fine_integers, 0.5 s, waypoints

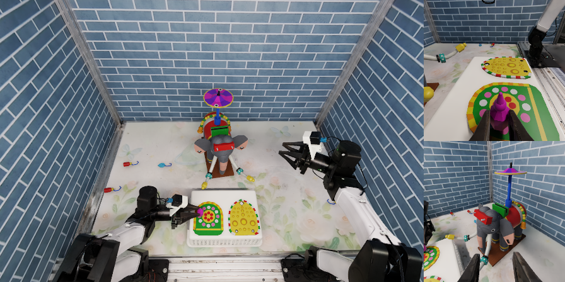R 325 -206 301, 51 86 -6, 86 -51 -1, 37. L 171 108 121, 8 -99 -15, -100 -8 0, 21. Camera -123 63 882, 64 -2 -77, -1 -100 1
32511,-20563,30080,-16448,-9330,-15483,3654,17136,10773,12060,13819,-12726,11939,2133

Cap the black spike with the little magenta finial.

32494,-20552,30082,-16444,-9327,-15469,3674,30692,8524,26603,18479,-10733,13537,1548
